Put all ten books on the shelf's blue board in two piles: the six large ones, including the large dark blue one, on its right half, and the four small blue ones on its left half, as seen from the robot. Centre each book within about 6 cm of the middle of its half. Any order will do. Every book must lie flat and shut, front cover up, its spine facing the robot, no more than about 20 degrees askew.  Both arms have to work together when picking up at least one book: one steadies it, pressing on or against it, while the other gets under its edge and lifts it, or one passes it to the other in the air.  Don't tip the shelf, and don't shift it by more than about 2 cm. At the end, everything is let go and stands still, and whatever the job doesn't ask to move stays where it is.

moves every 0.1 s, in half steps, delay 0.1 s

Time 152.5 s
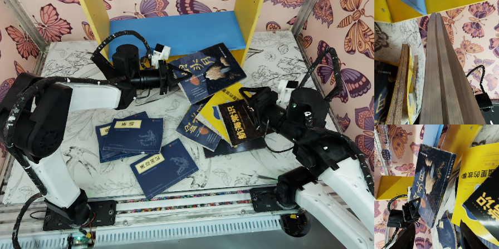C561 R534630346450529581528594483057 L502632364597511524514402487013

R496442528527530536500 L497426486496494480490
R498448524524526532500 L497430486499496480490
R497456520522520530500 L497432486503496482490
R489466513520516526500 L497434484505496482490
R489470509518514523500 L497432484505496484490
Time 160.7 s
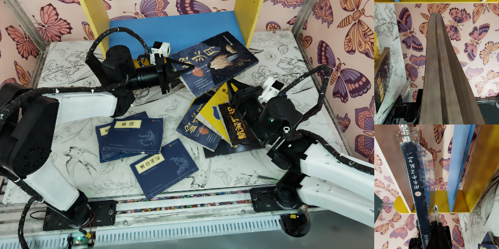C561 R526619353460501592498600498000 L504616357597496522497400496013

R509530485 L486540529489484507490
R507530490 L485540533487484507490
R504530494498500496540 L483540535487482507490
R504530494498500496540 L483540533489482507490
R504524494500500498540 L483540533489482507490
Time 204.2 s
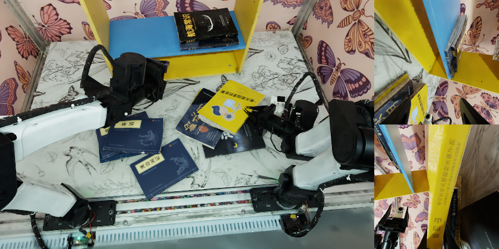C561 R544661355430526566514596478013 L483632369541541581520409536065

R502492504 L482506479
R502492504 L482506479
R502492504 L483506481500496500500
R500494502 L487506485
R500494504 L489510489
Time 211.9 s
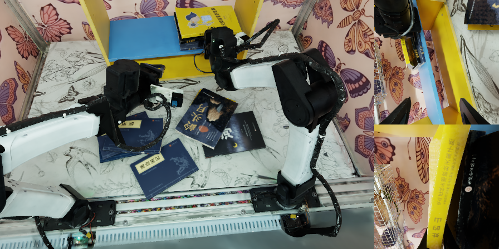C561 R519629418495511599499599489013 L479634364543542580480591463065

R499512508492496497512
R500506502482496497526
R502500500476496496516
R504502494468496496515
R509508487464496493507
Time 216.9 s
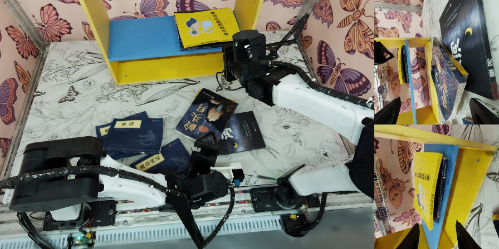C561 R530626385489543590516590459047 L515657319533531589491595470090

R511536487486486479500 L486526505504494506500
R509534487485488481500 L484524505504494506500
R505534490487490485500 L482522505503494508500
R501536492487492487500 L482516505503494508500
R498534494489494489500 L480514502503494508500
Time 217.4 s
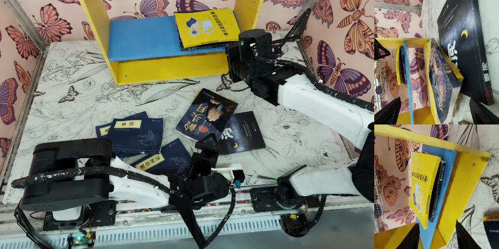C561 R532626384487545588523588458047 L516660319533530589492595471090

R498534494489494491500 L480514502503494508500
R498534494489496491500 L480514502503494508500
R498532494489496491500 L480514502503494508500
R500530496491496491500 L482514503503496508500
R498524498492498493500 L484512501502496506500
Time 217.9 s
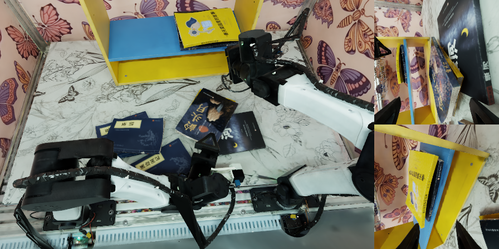C561 R532628383487548587526586457047 L515660319531530590492596471090

R498520500494498496500 L486510501502498506500
R500516502 L492506499
R500508502 L496504500
hold
hold
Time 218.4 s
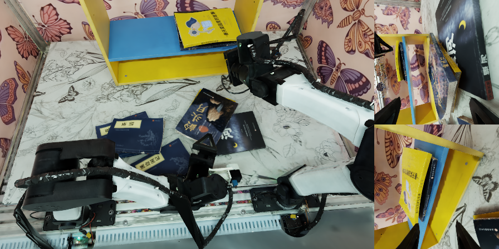C561 R532630383487550585528584455047 L514661319530529591491596472090

hold
R521496492497490490507 L507506519
R542494481494480477507 L511512539
R558490472490472467506 L518512552
R559480462493466463500 L528504558
R553480460491460463500 L538492553499508492500
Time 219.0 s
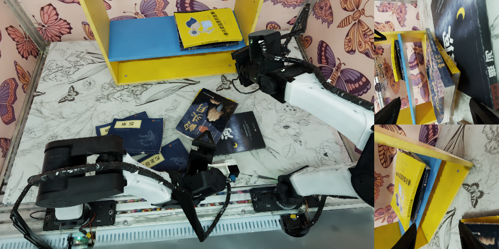C561 R540632382487556582540579453055 L513664325526530592488595472090

R551478460491458461500 L540494551498508494500
R549476462489456461505 L534492531500510494487
R547468463491454461505 L527490510502510494487
R547466461493454461505 L522486496504510494477
R547470459491454461500 L521478492507508490483
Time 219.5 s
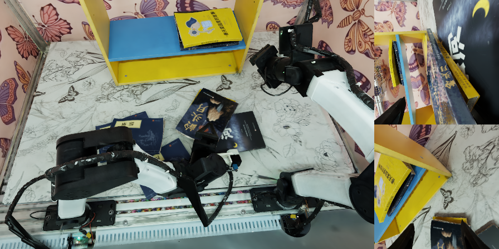C561 R554631376487566574566561457060 L515665332526530592487595473074

R543472459493456463500 L517476493509506489475
R537474463492458467500 L517474493509504487483
R528476468494464473500 L515472493509504487491
R512476477497472482500 L514470495509502487500
R507478481499476486506 L512470497507502486460
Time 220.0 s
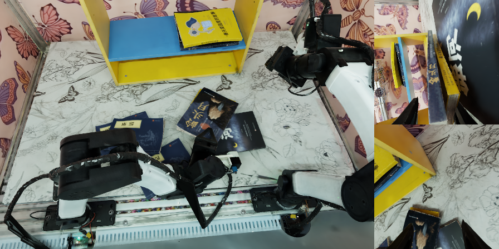C561 R565630370487575565586541470062 L516665331529527592486596476045

R507480484499480488506 L512474499505500488460
R511478487501484490500 L512474501505500488476
R511474491501486492500 L510476499503502488476
R509476491501486492500 L510478499503502490476
R509476493501486492500 L510478499503502490490
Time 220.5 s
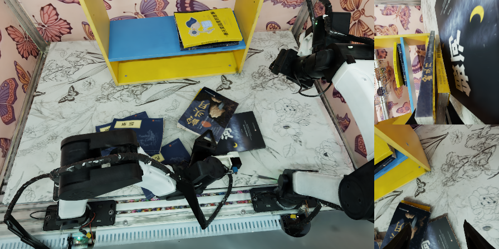C561 R567630367487577562591534476067 L516665331529526592487596477025

R509480493501486492500 L510478501503500490490
R502482494500490496500 L510480501503500492490
R498482498502492498500 L508482501503500492490
R494482500502494502500 L508482503503500492490
R494482502 L506484502503500492490
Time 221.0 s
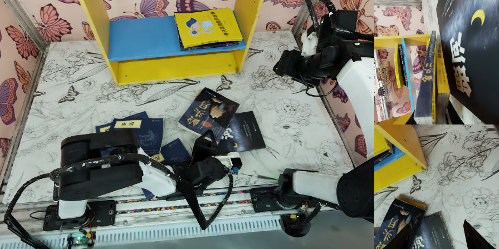C561 R570629366488579560594529480067 L516664331530525592488597478025

R494480502 L506486502503500492490
R492480503 L504488502
R494482504 L502492502
R496492502 L502494502
R496498500
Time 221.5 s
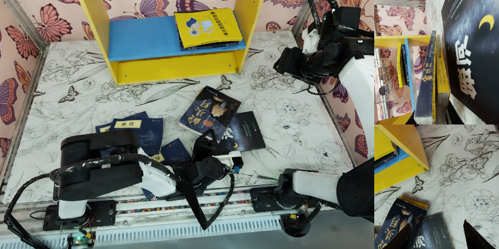C561 R569627366486578561594530482067 L517663331531523592491597479025

hold
hold
hold
R519498491499494490500 L500466500504500500490
R537496485496484480500 L502436500506500498490
R541494483494482477500 L500428500508500499490
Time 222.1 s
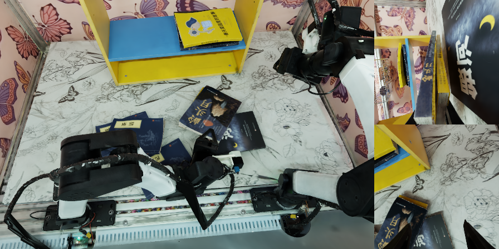C561 R570627366487578561594529483067 L517661331531523592491597479025

R546496477492476471505 L498414504510502497490
R548502470488468467505 L494414506512504501490
R540506473488474473500 L494436506510502505490
R544504471488470471500 L489442511508514503490
R549504468486466467500 L482450521506524504490
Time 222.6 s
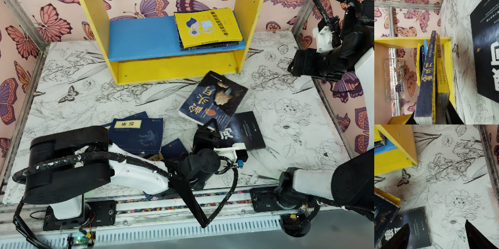C561 R579625363492582557599514494072 L518645331534515593494599486025

R540504473488474473500 L472454532504538502490
R522506480491482481500 L471454534504548500490
R507510486493488489500 L480454531504556498490
R507510488495494492500 L490456521504562496490
R507508492494496494500 L497454516504568494490
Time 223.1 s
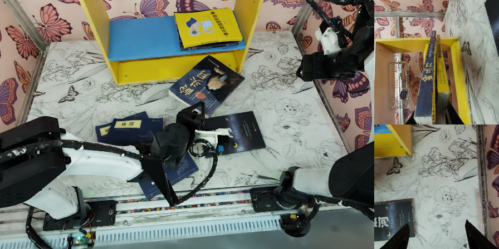C561 R584624360494585553600503506072 L508637341548514586491599489025

R505508492494498496500 L499456512504570496490
R504508494 L499458508504572496490
R504504496 L502458502504574496490
R502502498 L504458494504574496490
L511452489504570494490
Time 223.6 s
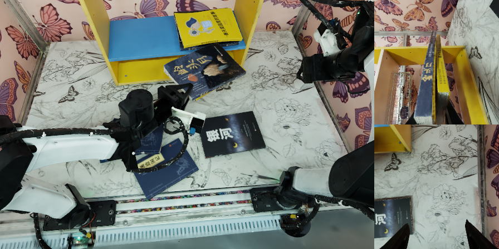C561 R585625359496586551600501507072 L500631352573515567489599490025

L517440483507564490490
L524436478511550489490
L520440477511544489490
L515452483509538491490
L507456490509534493490
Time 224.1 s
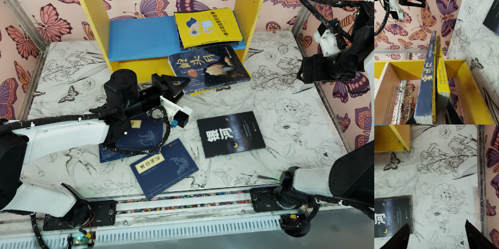C561 R585626359496586551600501507072 L499627352586514548489599491025

L504458496509530493490
L506464494507530492490
L508470495504530494490
L506476494504530496490
L509480491504524496490
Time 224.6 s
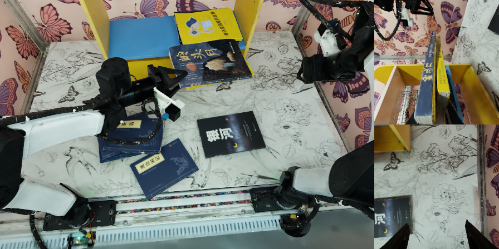C561 R585626359496586551600501507072 L498622354591510541491599494025

L509484489504520496490
L511488487502518498490
L511488489502516498490
L509490491502514498490
L509488493502512496490
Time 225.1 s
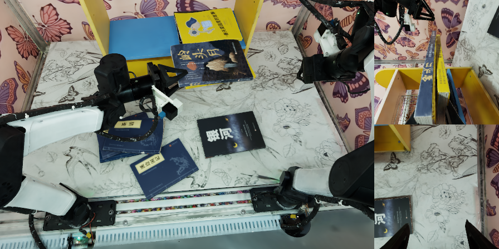C561 R585625359496586551600501507072 L498621354593510537491600495025

L506490494502510498490
L504492494502508498490
L502494496
hold
hold
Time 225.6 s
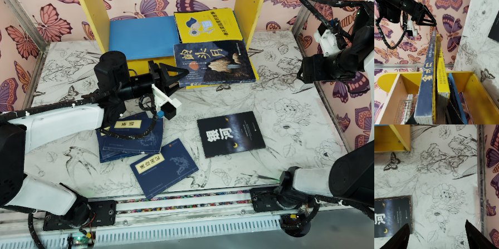C561 R585625359496586551600501507072 L499620353595509531492600496025

hold
hold
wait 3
R481516483496498500500 L496500528
R463530465490498497500 L492500552
R446546446484498497500 L489500571
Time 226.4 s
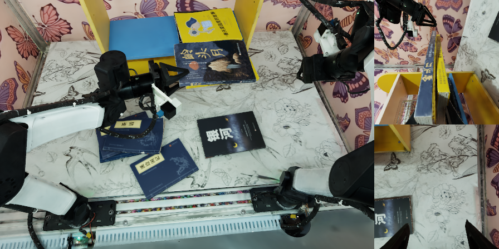C561 R584626358495586550600501507072 L499620355595509531492600496025

R461536453486500497500 L490496549
R468540449484502497500 L495494542500504500490
R464546447482502495500 L497494542500508502490
R451558434478500494500 L498498556498510502490
R466542447484502495500 L495506540496506504490
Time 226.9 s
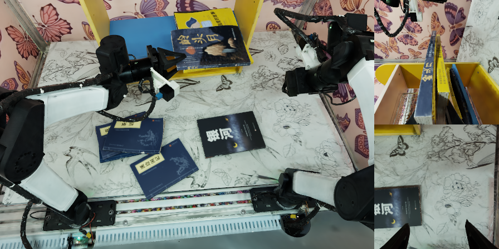C561 R574633350494590543599501511072 L497619368594507533493600499025

R472542448484506495500 L493516540492506503490
R468546445482506495500 L495520540490508505490
R453558434478502494500 L496518556490508505490
R472544448482504495500 L495518540490504505490
R476544448482506495500 L499520540488504505490
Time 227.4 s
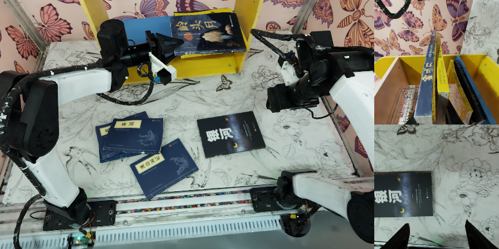C561 R563640341494594535599501514072 L495618381595506532493600501025

R470546446482506495500 L505520542486506505490
R457556433479502492500 L510520559488506503490
R474544446482504493500 L503522542486504505490
R480542448484506493500 L503524542486502505490
R476546446482508493500 L506522549484502505490
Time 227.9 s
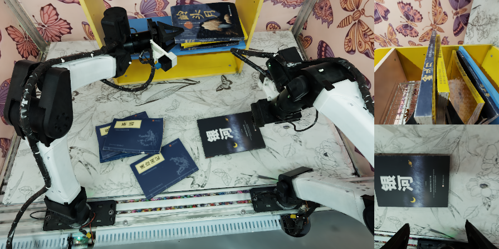C561 R554647332495597525599501515072 L495618393595506531493600501025

R461556435479502490500 L513518563486504503490
R478544450484504493500 L509522543486502503490
R481546452483508491500 L505528540484502505490
R478550448483508491500 L505532542482502505490
R464558441481502491500 L510528555484502505490
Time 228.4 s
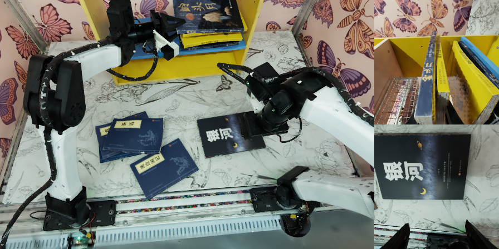C561 R546653324495598517599502517072 L497618404595506531493600502025

R466570443483504491500 L504548548483500509490
R468576451484506493500 L499568536481500513490
R482560467488508495500 L499564516479502510490
R493562481492508497500 L502556504479502510514
R501564492496506498500 L502542494483502509513
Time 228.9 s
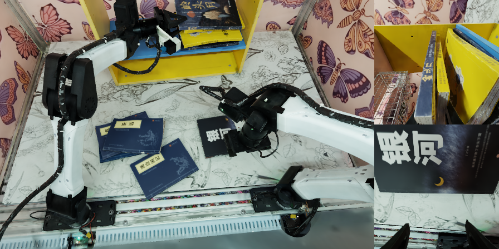C561 R539664315499600508598499518072 L497625413595509531490600500026

R507558490 L505524492487502507512
R507556492 L503528490481502511516
R504548494 L503530488477502514516
R507550492 L501532488473502518508
R509544491 L501540486471500518500
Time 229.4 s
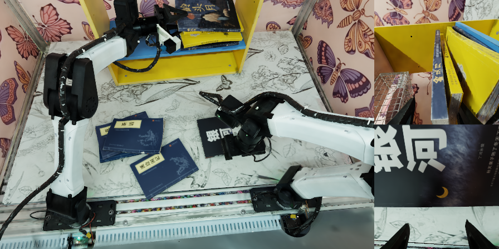C561 R538673316499600507599499516072 L497622414594510531488599505053

R511538491 L501546486469500516500
R511526491 L505552486464500519506
R513520489 L511546489464498523506
R515516487 L513546489466498524500
R517516485496498496500 L509566489462496525500
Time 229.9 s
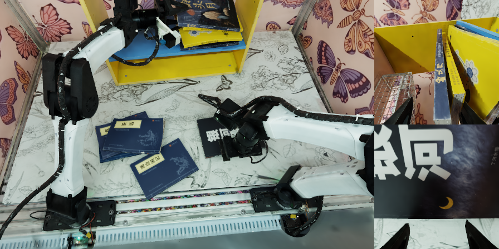C561 R537676317498600508599500516072 L497617415594515531482598506059

R519516483494498494500 L507588486458498525500
R519516481494498494500 L501594484454498531500
R515510485496498496500 L496592480453498533500
R511506491 L496586476458498529500
R506502494 L498580470460498523500
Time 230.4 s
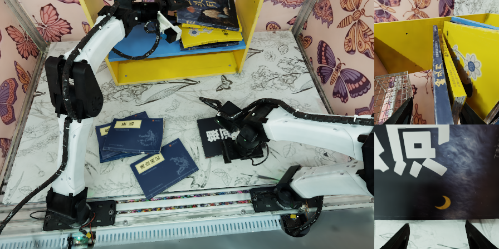C561 R539678315500600507599499516072 L497618417591526532472596502059

R504498498 L500570470465500515500
L500562472467500512500
L500558474467500510500
L500558474467500510500
L500554476469500510500
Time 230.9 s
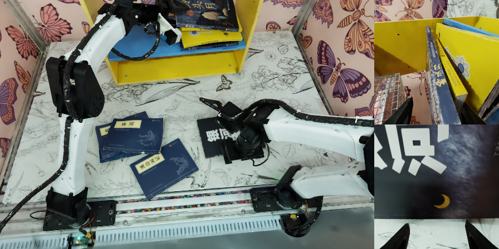C561 R539678315499600507599499516072 L497620416590531532468595498059

L502548478473500508500
L499540482477500506500
L499532486482500505500
L497528490486500503500
L499520492490500501500
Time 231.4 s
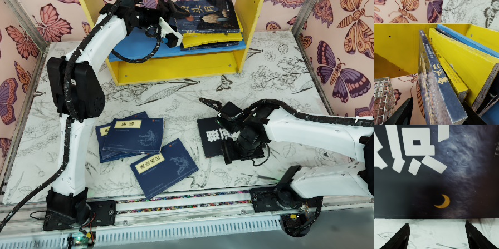C561 R539678315499600507599499517072 L497624413589536529465593490059

L498514496494500502500
L498510496
L498508496
L498508496
L500508496
